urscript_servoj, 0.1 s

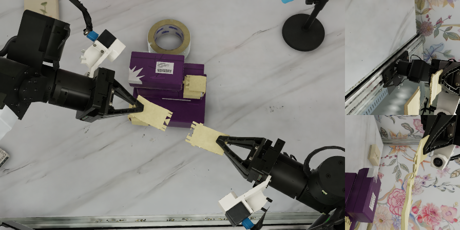R joints 40 28 23 -2 -17 -89, 170 -90 253, 53 84 -11, 9 7 99, 2. L joints -22 81 79 -61 57 -26, 230 61 273, -8 -87 -49, -14 -48 87, 2. Camera -1 5 851, 35 -1 -94, -2 -100 0
servoj([0.7058, 0.4804, 0.4087, -0.0289, -0.2892, -1.5455]) # right
rq_move(251) # right
servoj([-0.3798, 1.4154, 1.3752, -1.0564, 0.9985, -0.4578]) # left
rq_move(251) # left

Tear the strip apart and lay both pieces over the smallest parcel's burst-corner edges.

servoj([0.6967, 0.4737, 0.3891, -0.0347, -0.2977, -1.5553]) # right
rq_move(255) # right
servoj([-0.3666, 1.4169, 1.3959, -1.0925, 1.0112, -0.4306]) # left
rq_move(255) # left
